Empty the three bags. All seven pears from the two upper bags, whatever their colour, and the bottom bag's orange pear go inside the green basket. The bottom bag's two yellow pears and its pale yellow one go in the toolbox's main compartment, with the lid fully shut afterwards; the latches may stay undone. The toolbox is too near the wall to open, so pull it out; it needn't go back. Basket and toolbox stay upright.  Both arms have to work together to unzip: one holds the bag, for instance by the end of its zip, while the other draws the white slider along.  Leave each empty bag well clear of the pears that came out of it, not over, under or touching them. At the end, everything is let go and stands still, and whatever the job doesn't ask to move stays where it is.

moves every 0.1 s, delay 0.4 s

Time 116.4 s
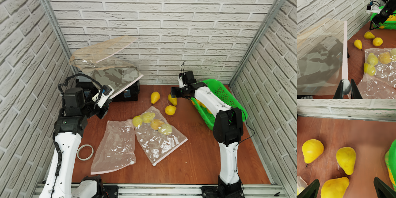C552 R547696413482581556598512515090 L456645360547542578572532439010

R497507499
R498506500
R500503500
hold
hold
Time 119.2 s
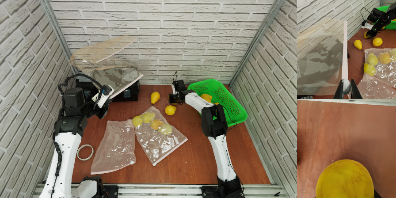C552 R543724424484582555598509516049 L456645360547542577572532439010

R501422494505500502490
R500414495507500503490
R500413494508500503490
R501434493505500503490
R502457491
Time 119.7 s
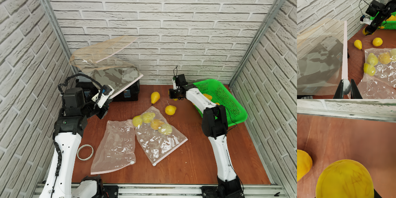C552 R543711425484581556598509516049 L456645360547542578572532439010

R502477489
R502485490
R501484492
R501482494
R500481495
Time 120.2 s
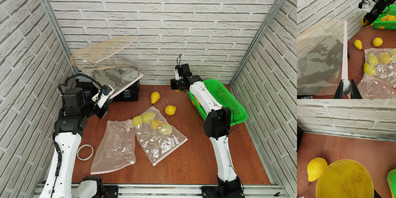C552 R542691426481576562598510517049 L456645360547542578572532439010

R500482497
R500487499
R500495500
R500502500
R500504501
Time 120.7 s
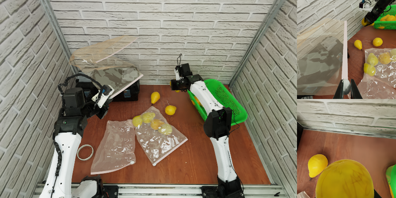C552 R543689424481578560598510517049 L456645360547542578572532439010

R500504501
R500504501
R500504501
R500504501
R500504501
R500504501
R500504501
R515504502500501499490
R530504504501501498490
R542504505501502497490
R538494506503502498490
R539483508507501498490
R537479507508500498490
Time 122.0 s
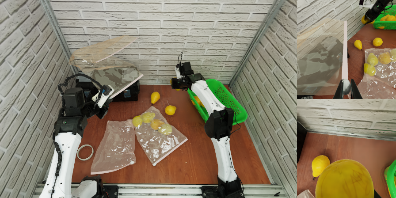C552 R543687424481577561598511517048 L456645360547542578572532439010

R540481505507499498490
R528484505506499498490
R534488506505500498490
R537490505505500497490
R543490505505500497490
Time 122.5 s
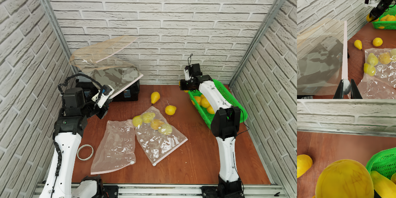C552 R559691425486578561599509512048 L456645360547542578572532439010

R533488503505499497490
R535486505506500497490
R536486504506499497490
R541487505505499497490
R531488503505499498490
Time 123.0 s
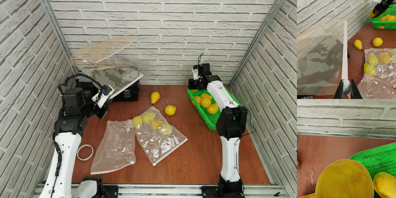C552 R573691427489577562599507510048 L456645360547542578572532439010

R535488504505500497490
R536488505505499497490
R541489505505499497490
R530489505505499497490
R535492507505500497490
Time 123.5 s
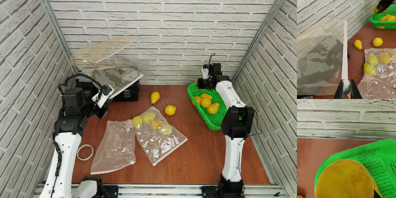C552 R588690429492576565600505507048 L456645360547542578572532439010

R536495508505499497490
R536497509504499497490
R528516511503499497490
R520536511
R510546509
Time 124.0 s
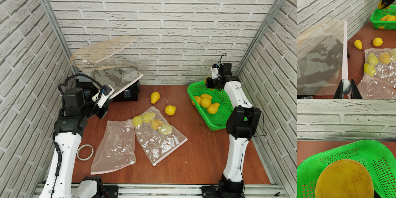C552 R601689429495574567600503504048 L456645360547542578572532439010

R504556508498498499490
R502556509
R502553510
R503550510
R502548510
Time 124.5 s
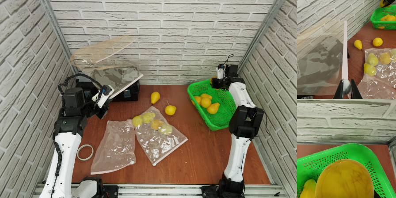C552 R611693432498572569600501503047 L456645360547542578572532439010

R502546509
R501545508
R501534505501498499527
R500524503501498499527
R500518501500498499518
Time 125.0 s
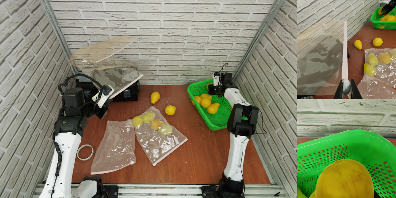C552 R611709434498573569600501503047 L456645360547542578572532439010

R499521497498498500500
R499521497497498500500
R500522496497498500500
R501500484496499499500
R502479471496499499500
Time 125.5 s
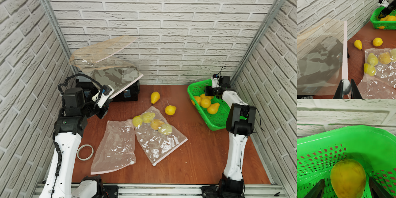C552 R611714436498570571600500503073 L456645360547542578572532439010

R501454472495499499509
R500432481496499499509
R499418493499500500514
R499429497502501500509
R497428495502501500505
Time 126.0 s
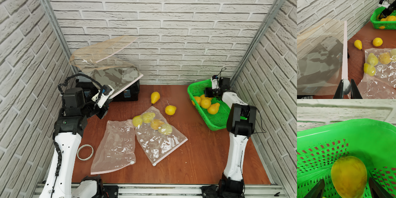C552 R610714433497571570600500505075 L456645360547542578572532439010

R484447485498504501500
R473454480497507502500
R468466477496509503500
R462470474496510503500
R464472473497512503500
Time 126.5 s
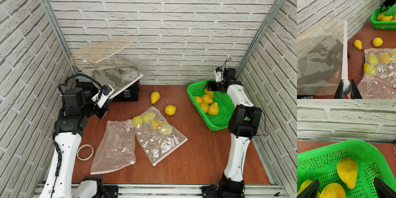C552 R610696432496573569600500505090 L456645360547542578572532439010

R467474471497514503500
R480473479499513502500
R480473480500513502500
R478474478500514502500
R472475473498515502500
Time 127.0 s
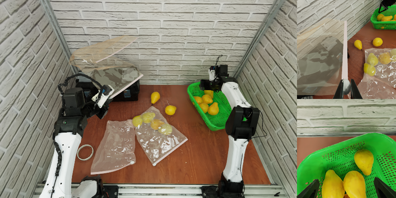C552 R595692425497578563600504500090 L456645360547542578572532439010

R465475472498515503500
R464477472499515503500
R469480471498516503500
R472483471498517503500
R472484471498517503500
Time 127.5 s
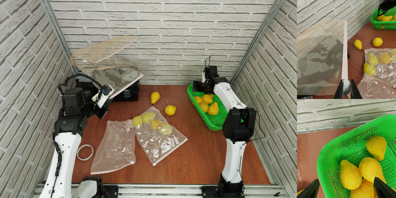C552 R582692418501582558599507489090 L456645360547542578572532439010

R472485471498517502500
R472487471498517502500
R473489472498517502500
R473491473498517502500
R486489481500514501500
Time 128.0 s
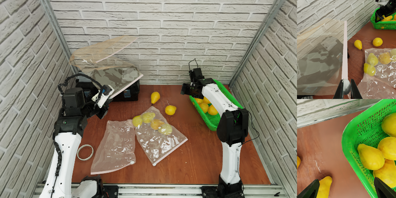C552 R565693410504586551597510477090 L456645360547542578572532439010

R485492482499514501500
R483495483499514501500
R479498481498515501500
R481499484499512500500
R485500485498511499500
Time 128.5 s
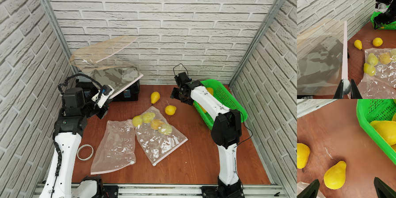C552 R550695400506589545593512465090 L456645360547542578572532439010

R491499488499511499500
R493497491499510499500
R493496491500509498500
R494495492500508498500
R497494493501507498500
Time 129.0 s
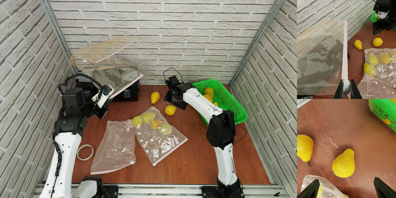C552 R540698394507591541588513455090 L456645360547542578572532439010

R498493494501507498500
R499493495501506497500
R499494495500506497500
R499494495500505497500
R501493495501505497500
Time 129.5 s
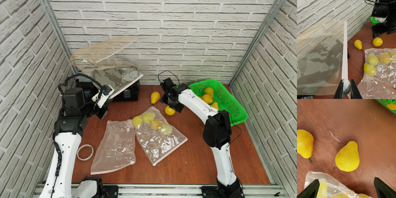C552 R535700391507592538585514450090 L456645360547542578572532439010

R504492496501504497500
R505491498502503496500
R506491498502503496500
R506491498502503496500
R506491498502503496500
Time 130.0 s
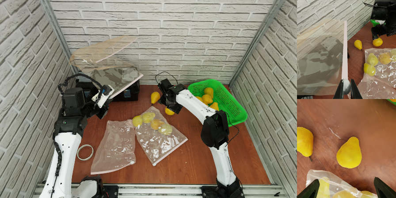C552 R533701390508593537583514447090 L456645360547542578572532439010

R505491499501502497500
R503492500
R502494500
R502499499
hold
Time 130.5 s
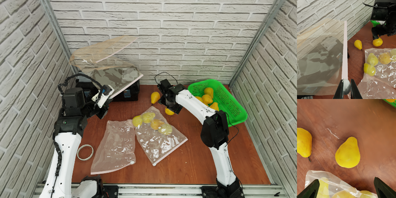C552 R534701389510592537583512445090 L456645360547542578572532439010

hold
hold
R500515502
R501530505
R501536506
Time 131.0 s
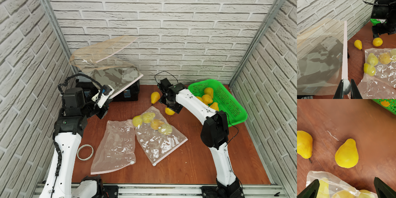C552 R534699390512592538582512445090 L456645360547542578572532439010

R500539511502500502500
R500541516503501503500
R500534515502500502500
R500531516
R503528517
R504529517
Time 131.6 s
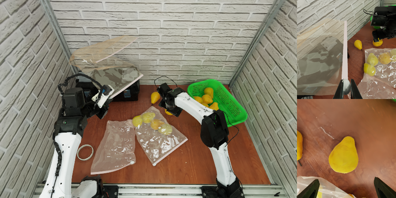C552 R535709389513592536582510444090 L456645360547542578572532439010

R506532516
R505526511500499501460
R503518507499499501460
R502510504500499501465
R502508503499499501480
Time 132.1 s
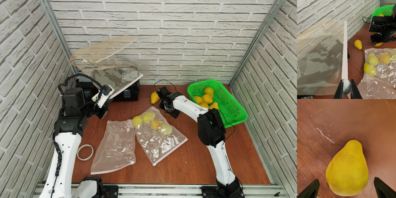C552 R534719394512592538582512444090 L456645360547542578572532439010

R502508503499499501481
R502509502499499501481
R502490502
R502471500
R501452500500499501490
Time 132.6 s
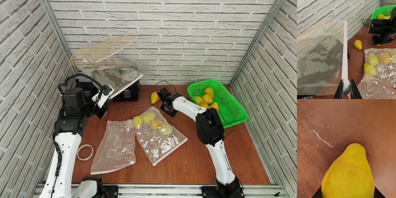C552 R535722395512591539582513444056 L456645360547542578572532439010

R499438500
R500431498503499502490
R501427495504499503490
R502424493505500503490
R502419493506500504490
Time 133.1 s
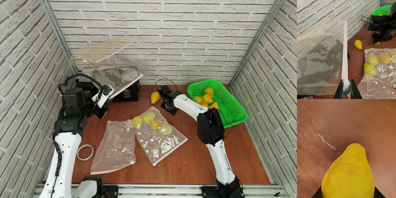C552 R535717397512591539582513444056 L456645360547542578572532439010

R502435494506500503490
R504455492504500502490
R505475490
R504482492
R502481495
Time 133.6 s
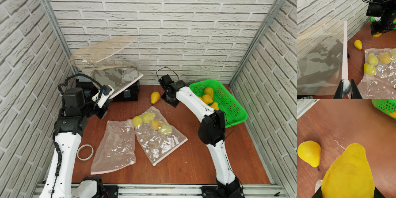C552 R534696399509590543582518445056 L456645360547542578572532439010

R501481496
R501481497503500502490
R501482499503500502490
R500487500
R499496500
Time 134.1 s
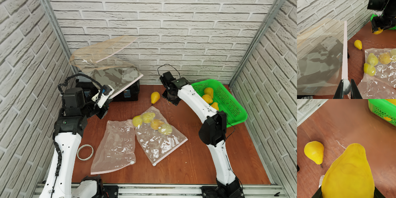C552 R535692397509590543582518445056 L456645360547542578572532439010

R499502501
R500503501
R500503501
R499503501
R499503501
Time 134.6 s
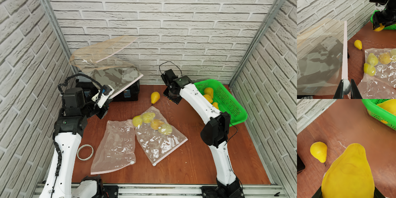C552 R536686396508589545581520446056 L456645360547542578572532439010

R499503501
R499503501
R499503501
R499503501
R513500503499497499490
R528497505499493498490
R538494506499491497490
R546488506500490497490
R543480507502488498490
R537479505502487499490
R536483504501486498490
R537487504500485498490
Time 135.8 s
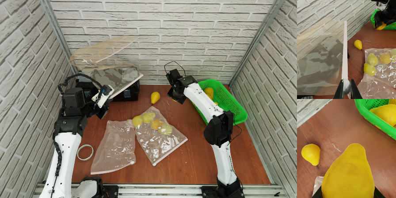C552 R544688398509590542584516448056 L456645360547542578572532439010

R536491503499485497490
R537492503500485498490
R538492503500485498490
R535491502500485498490
R536492504501485498490
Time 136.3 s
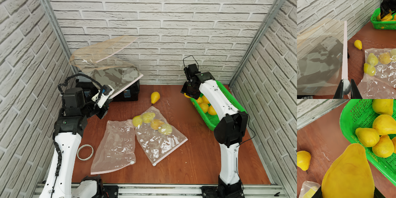C552 R562683401507590543590513458056 L456645360547542578572532439010

R536493504501485498490
R534493504501485498490
R535495505501485498490
R535498506501485498490
R534502506500485498490
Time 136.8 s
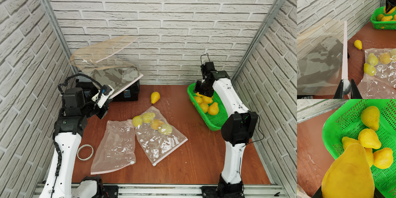C552 R580683403504591541595509470056 L456645360547542578572532439010

R535510506499485498490
R535516506497485498490
R534520506497485498490
R534521507497485498490
R533522506497485499490
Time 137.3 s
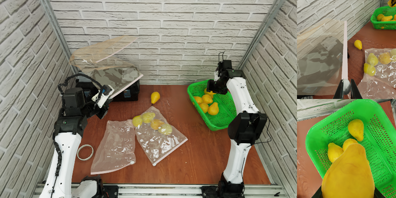C552 R598680405503590544598505483056 L456645360547542578572532439010

R529520506498486499490
R517531505498489500490
R506542504498491501490
R499547505498493502490
R495548507500495502490
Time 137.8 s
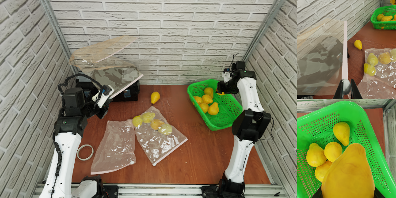C552 R615685407502591542600500496056 L456645360547542578572532439010

R496544511503497502490
R496545511503498502490
R496541511504498502490
R496540512504498502490
R496543511503498502490
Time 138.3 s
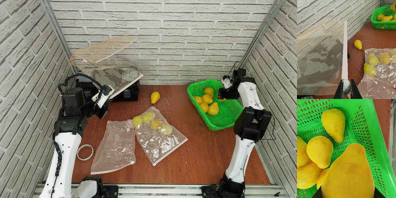C552 R620700406500593538600499503056 L456645360547542578572532439010

R495545509502498502490
R494537505500498502519
R494527502499498503519
R494516502500498503514
R493512501500498502500
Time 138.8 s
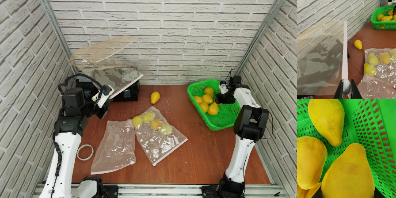C552 R620713409501591541600498503056 L456645360547542578572532439010

R493512499499498503500
R493513498499498503500
R493490491498498503500
R495466484
R497441486499499501509
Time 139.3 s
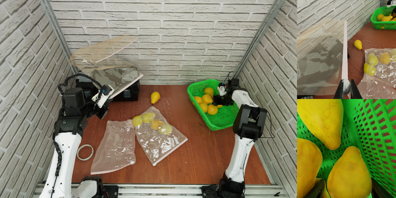C552 R621718410501591542600498503073 L456645360547542578572532439010

R499416491501500500509
R500422498504500499513
R498423497504500500509
R494433490500500501505
R480448491500501502500
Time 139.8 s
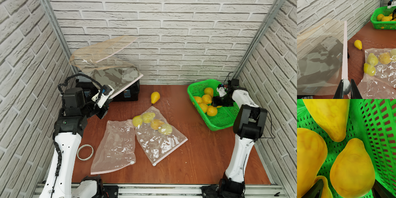C552 R619716407497593537600501505079 L456645360547542578572532439010

R466467493500501502500
R461493489496501503500
R457493491498502503500
R460483495503504502500
R463476498507505501500
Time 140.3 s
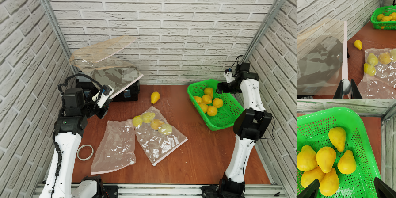C552 R618688411499589546600499505090 L456645360547542578572532439010

R461471502510506500500
R460470505512506500500
R462472506512506501500
R462475507511506501500
R463476507511507501500
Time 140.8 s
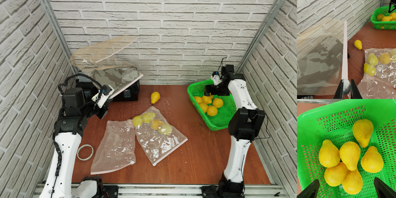C552 R599692409493591540600504508090 L456645360547542578572532439010

R464477507511507501500
R463478505511507501500
R463477506512507501500
R465477507512507501500
R464478507512507502500
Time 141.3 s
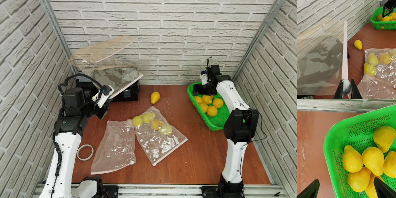C552 R580691410491588546600506508090 L456645360547542578572532439010

R464479508513507502500
R465482507512507502500
R464484508512507502500
R464485509512507502500
R465491510511507502500
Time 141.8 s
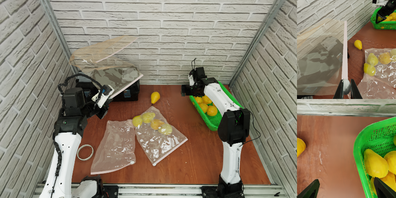C552 R562692411491585552600507507090 L456645360547542578572532439010

R465498509509507502500
R465506510508507502500
R465509510507507502500
R464506511508507502500
R463500512510507502500
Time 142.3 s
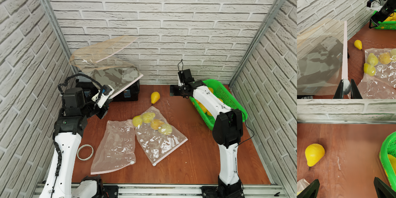C552 R545690412489579560599509507090 L456645360547542578572532439010

R465494514511507503500
R476489514510507503500
R481488513509507503500
R485489513509507502500
R485490512508507502500
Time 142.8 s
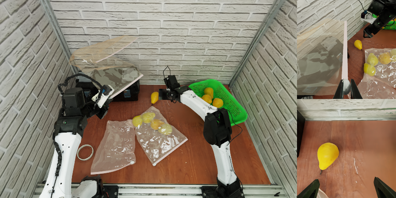C552 R528699412489577563599509506090 L456645360547542578572532439010

R485492509507506502500
R487492508506505502500
R491491508506505502500
R493489509507505502500
R493489509507505501500
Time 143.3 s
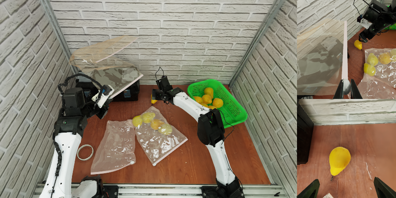C552 R519700414489573567599511505090 L456645360547542578572532439010

R491490508506505501500
R491490508506505501500
R495490507505505501500
R499490506504505501500
R501489506504504501500
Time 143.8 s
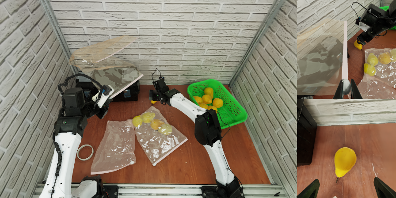C552 R515701414489572568599511504090 L456645360547542578572532439010

R502490506504504501500
R502490505504504501500
R502490505504504501500
R502491505504504501500
R501491504503503501500
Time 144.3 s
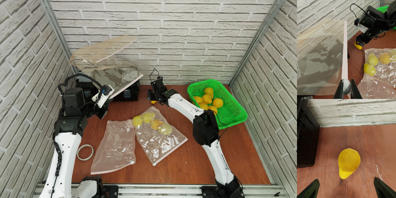C552 R513701415488571569599512504090 L456645360547542578572532439010

R499492503
R498494502
R499499500
R499503498
R500504498
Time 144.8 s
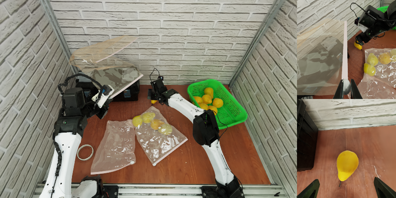C552 R514700416491569572599512501090 L456645360547542578572532439010

R500504498
R500504499
R501504499
R501504499
R500504499
R500504499
R500504499
R500518502
R500533506
R501542508
R501546511499499499500
R501542515
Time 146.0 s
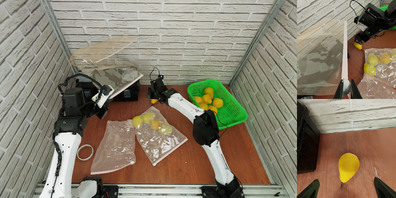C552 R513698417491568573599513501090 L456645360547542578572532439010

R500530516
R499522520503499501500
R500515524503499502500
R499510530504499502500
R499507531503499502500
